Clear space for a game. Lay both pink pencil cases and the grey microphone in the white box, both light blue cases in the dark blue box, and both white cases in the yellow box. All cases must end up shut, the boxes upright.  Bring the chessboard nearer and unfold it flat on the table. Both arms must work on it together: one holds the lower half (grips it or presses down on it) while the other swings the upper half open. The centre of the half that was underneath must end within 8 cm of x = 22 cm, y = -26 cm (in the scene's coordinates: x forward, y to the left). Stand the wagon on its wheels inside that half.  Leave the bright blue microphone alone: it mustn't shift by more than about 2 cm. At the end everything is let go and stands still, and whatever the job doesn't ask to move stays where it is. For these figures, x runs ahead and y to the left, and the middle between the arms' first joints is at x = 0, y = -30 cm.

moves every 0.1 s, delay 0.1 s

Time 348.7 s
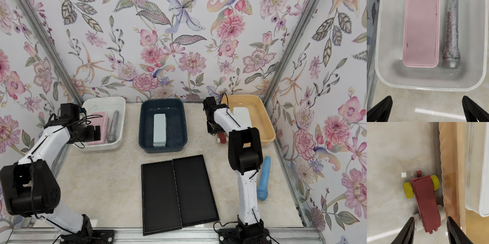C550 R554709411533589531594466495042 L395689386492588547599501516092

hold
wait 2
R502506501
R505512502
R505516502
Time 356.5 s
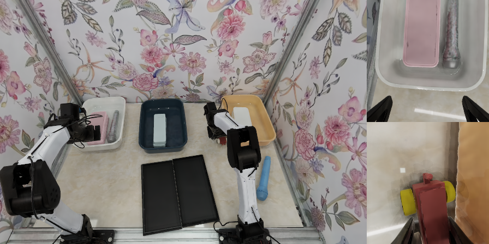C550 R556719411532591527594466501043 L395688386492588547599500516092

R501506498
R501504499
R501502499
hold
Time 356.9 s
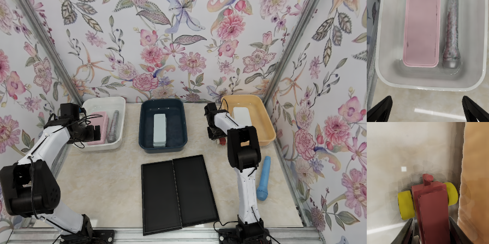C550 R556721411531591526594467502043 L395688386492588547599500516092

hold
R497500499
R493500499
R487500498
R482500497
R484501498499500505500
R483502498499498511500
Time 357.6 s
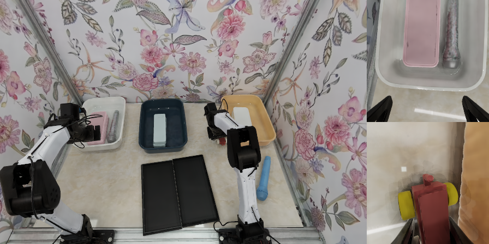C550 R555721411531591527594467502043 L395688386492588547599500516092

R485502499499497516500
R484502498498496520500
R482501497498494523500
R482499497499493524500
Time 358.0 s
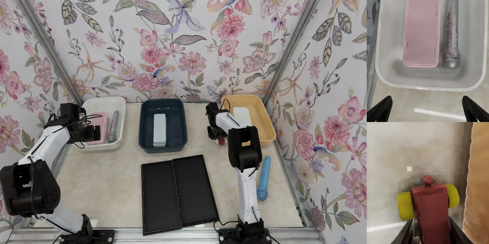C550 R555721411520594526598478503043 L395688386492588547599500516092

R482498497499493519500
R482497497499494513500
R484496497500496508500
R487496497500497505500
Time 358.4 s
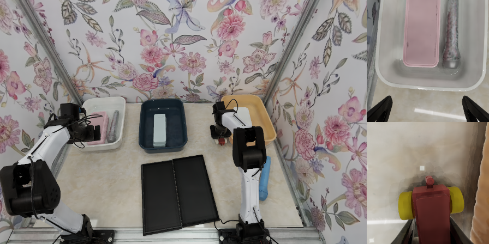C550 R554722411507596525599492506043 L395688386492588547599500516092

R490495497500498503500
R490495497500498503500
R491495497500498502460
R493495497500498501460
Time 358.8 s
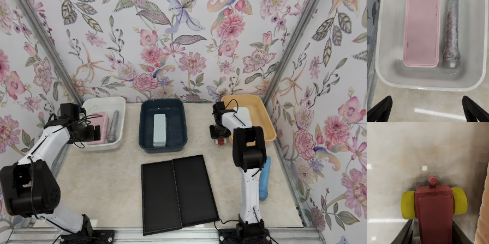C550 R552722410503597525600495507030 L395688386492588547599500516092

R497494498500499500471
R502495500501500499473
R505494501501501498473
R505495501501501498473
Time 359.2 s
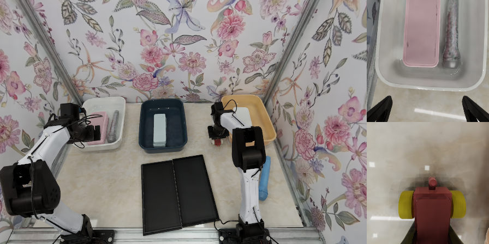C550 R550722410502597525600496509028 L395688386492588547599500516092

R504484502
R504474502
R502460503
R500448507504501499490
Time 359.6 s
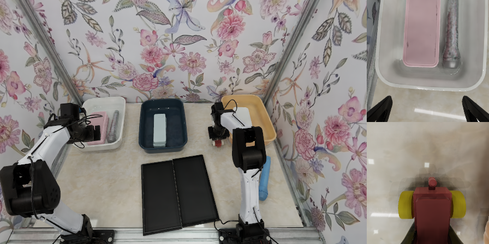C550 R550720407502598521600496509028 L395688386492588547599500516092

R500455509505501500490
R500469507504501500490
R500486504
R500494504
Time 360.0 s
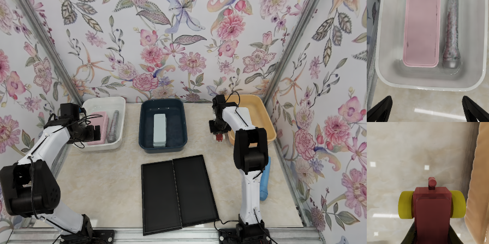C550 R550710408502597523600496509028 L395688386492588547599500516092

R500494506
R500494508504501499490
R500494508504501499490
R500496507503501500490
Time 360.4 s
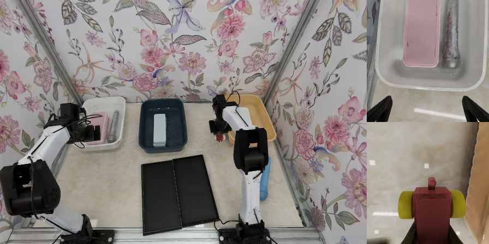C550 R550710408503597523600495509027 L395688386492588547599500516092

R499496506
R499497505
R499500503
hold
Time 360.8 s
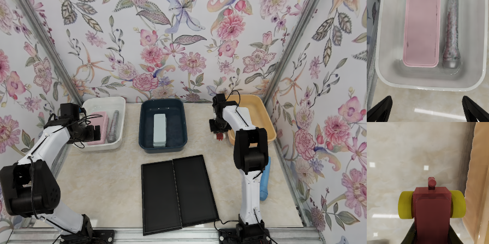C550 R550709410503597525600495508027 L395688386492588547599500516092

hold
hold
hold
R497488497
R494475494
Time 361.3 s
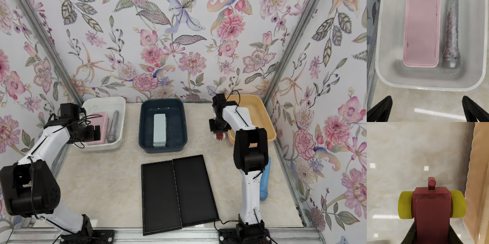C550 R550708410503597526600495508027 L395688386492588547599500516092

R486469486
R481467478
R477471469
R475475466
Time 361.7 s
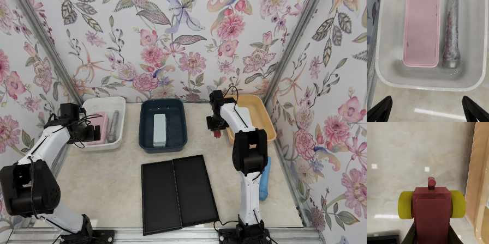C550 R544699407502596528599495509027 L395688386492588547599500516092

R475484463497501500490
R477493461495501500490
R477499461495501500490
R477500462496502499490
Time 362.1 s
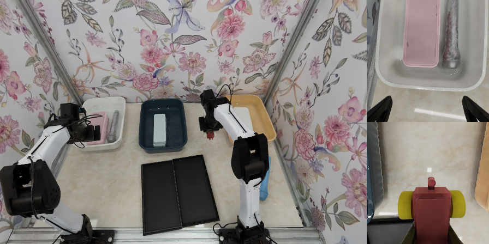C550 R533693399500596528599497511027 L395688386492588547599500516092

R476500462496502499490
R476499464497502500490
R477500464497503500490
R479502464497503499490
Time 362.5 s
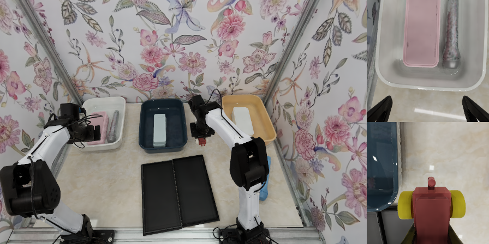C550 R522692389499596527599498512027 L395688386492588547599500516092

R478503464498503499490
R478504464498503499490
R478504465498503499490
R478504467498503500490
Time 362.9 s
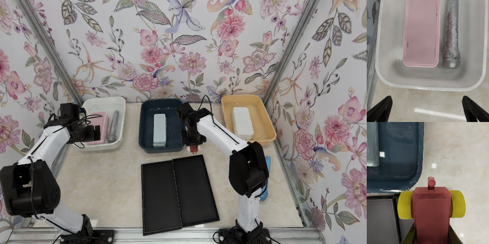C550 R512692378498596527599498512027 L395688386492588547599500516092

R479505468498503499490
R480507467498503499490
R480508467498503499490
R480509467498503499490
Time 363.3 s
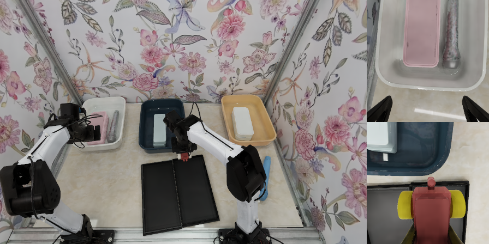C550 R502693369497597526599500513027 L395688386492588547599500516092

R480509469499503499490
R480510470500503499490
R481513471500504499490
R481515471499504498490
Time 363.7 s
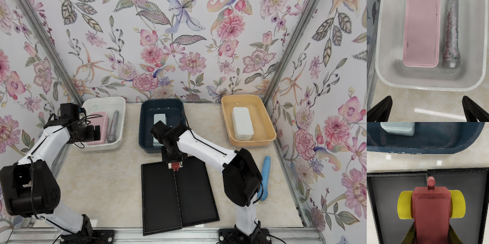C550 R492695359495597526599501514028 L395688386492588547599500516092

R481518473499504498490
R481523474499503498490
R483531476499503497490
R485539477498503495490
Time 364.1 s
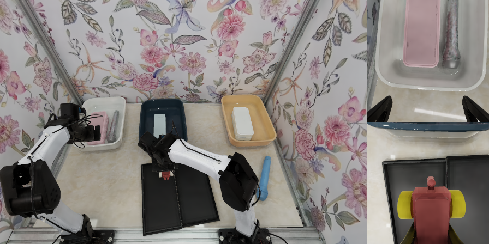C550 R482696350492596527599505514028 L395688386492588547599500516092

R489546480498503495490
R492546484498503495490
R498539490499503495490
R501535496500503496490
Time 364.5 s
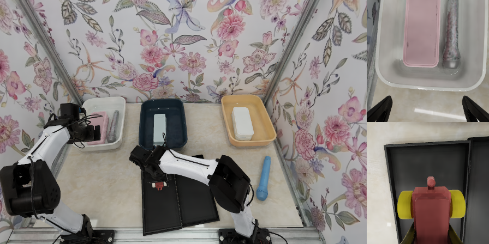C550 R477706344493596525599504513028 L395688386492588547599500516092

R505533498500502496490
R507533498499502495490
R507532498499501494490
R507528497499501494490
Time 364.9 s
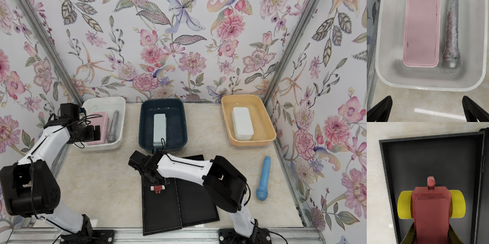C550 R475711344492596526599505511028 L395688386492588547599500516092

R509527497499500494490
R511525497499500494490
R512526498499500494490
R512527497499500494490
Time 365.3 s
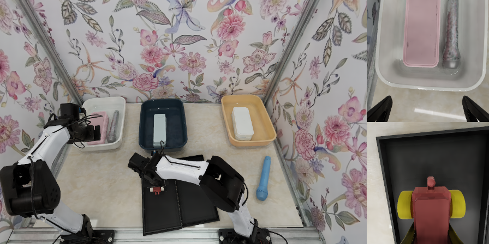C550 R474713344491596526599506511028 L395688386492588547599500516092

R512526497499500494490
R512522498499500493490
R512519498499500493490
R512518498499500493490
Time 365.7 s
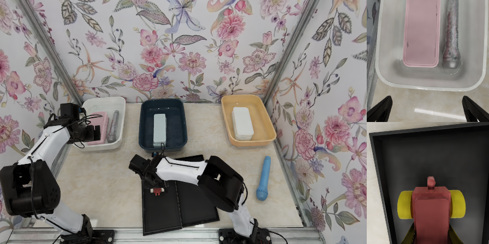C550 R475716344492596526599506511028 L395688386492588547599500516092

R512517497499500494490
R512516497499500494490
R511515497498500494490
R508510498499500496540
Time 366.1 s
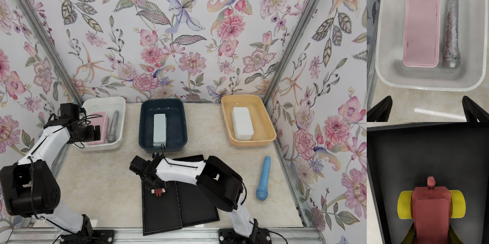C550 R476719343495596526599502511028 L395688386492588547599500516092

R505504499499500498540
R503500499500500499540
R501498500500500500513
R501498500500500500508
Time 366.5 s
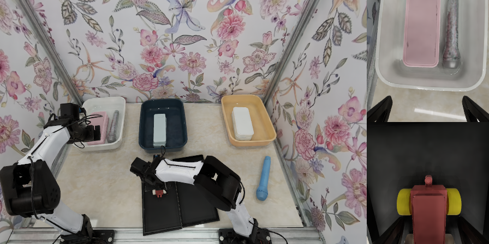C550 R477720343496597526599501511076 L395688386492588547599500516092

R500498500
hold
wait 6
R500484500
R499470501
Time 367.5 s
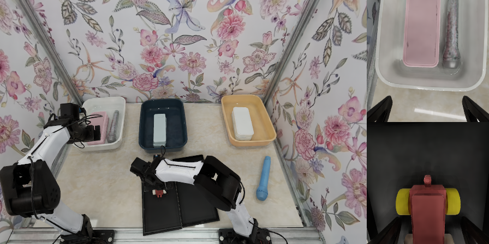C550 R478720343497597525599500511078 L395688386492588547599500516092

R501457503
R501447506502498503500
R513449509503496503500
R524457512503493502500
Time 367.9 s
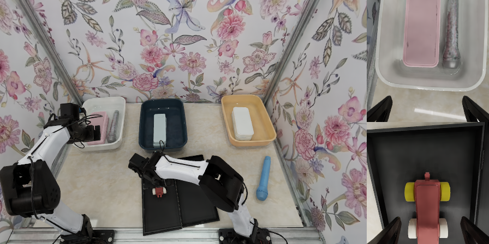C550 R478709343496597526599501512078 L395688386492588547599500516092

R534467517504491501500
R540475518504489500500
R540482517505486500500
R536483518506484501500
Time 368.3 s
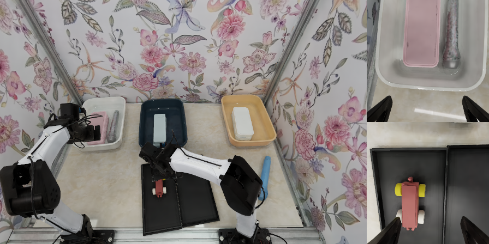C550 R490700348494596529598500519078 L395688386492588547599500516092

R533484519506482502516
R530483521507481504516
R529484521507481505508
R528484520506481506500
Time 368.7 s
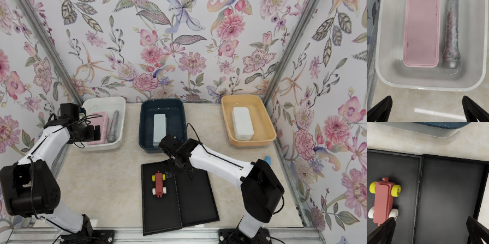C550 R504696354491594532595498531093 L395688386492588547599500516092

R514488514505485505500
R511489513504486505500
R510492511504487505500
R512492511503488505500
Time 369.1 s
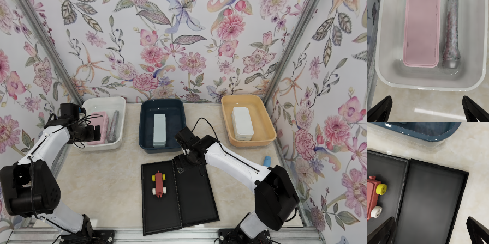C550 R512694357486593533591499542093 L395688386492588547599500516092

R509491510504491505500
R504492509504492506500
R502495507503493505500
R504496508503494505500
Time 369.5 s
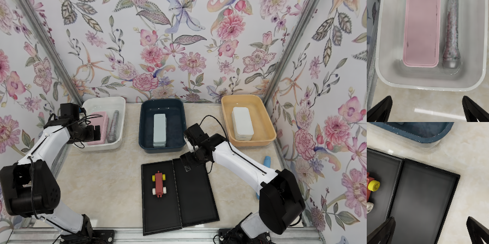C550 R517693360484593534589499546093 L395688386492588547599500516092

R503495508503495505500
R502495507503495505500
R501494507503495505500
R501494507503496505500
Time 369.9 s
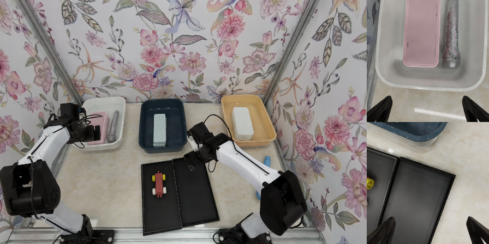C550 R520693361483593534588499548093 L395688386492588547599500516092

R500495507503496505500
R498495506503497505500
R496495505503497505500
R494494504503497505500
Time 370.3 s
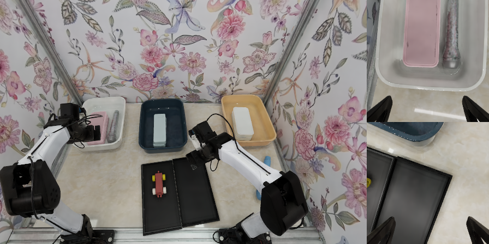C550 R522693362482593534587499549093 L395688386492588547599500516092

R494494504503498505500
R494494504503498505500
R494494504503498505500
R495495503502498504500
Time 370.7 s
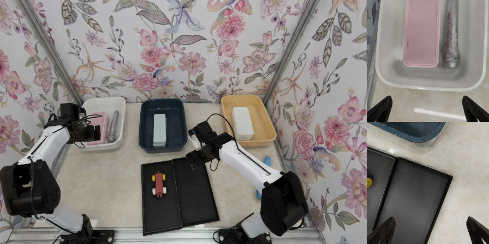C550 R521692362480592534587500550093 L395688386492588547599500516092

R497497502501499503500
R498499501
hold
hold
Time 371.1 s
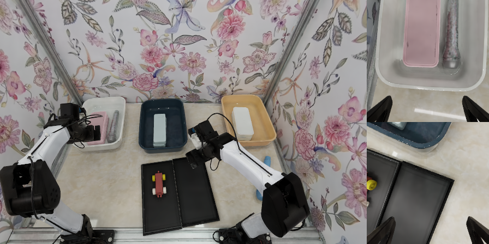C550 R520691363477591535586502551093 L395688386492588547599500516092

hold
hold
hold
hold
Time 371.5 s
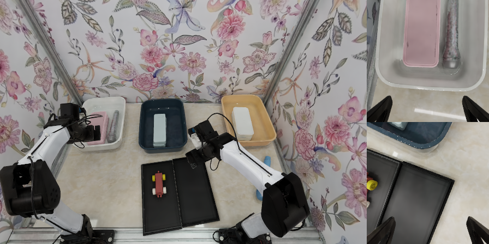C550 R520691363477591535586502551093 L395688386492588547599500516092

hold
hold
hold
hold
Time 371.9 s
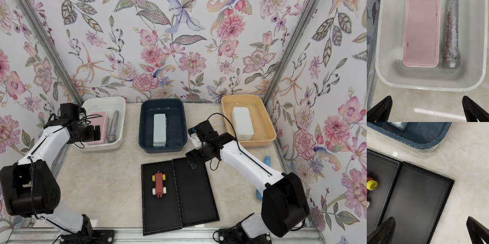C550 R520691363477591535586502551093 L395688386492588547599500516092

hold
hold
hold
hold
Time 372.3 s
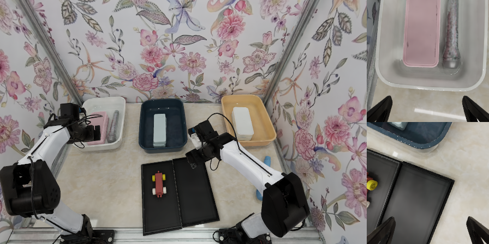C550 R520691363477591535586502551093 L395688386492588547599500516093

done
